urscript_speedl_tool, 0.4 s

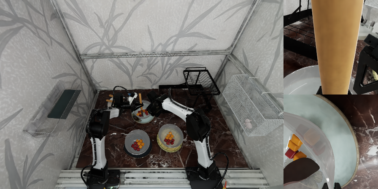R 38 814 523, -27 94 22, 74 35 -58, 7. L -33 764 578, 97 14 18, 21 -27 -94, 17. Camera 904, -3 75 66, 100 4 0

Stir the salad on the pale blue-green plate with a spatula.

speedl(in_tool([0.000, 0.000, 0.000, 0.00, 0.00, 0.00]), a=5) # right
rq_move(250) # right
speedl(in_tool([0.019, -0.053, 0.008, 0.81, -0.46, -0.79]), a=5) # left
rq_move(255) # left
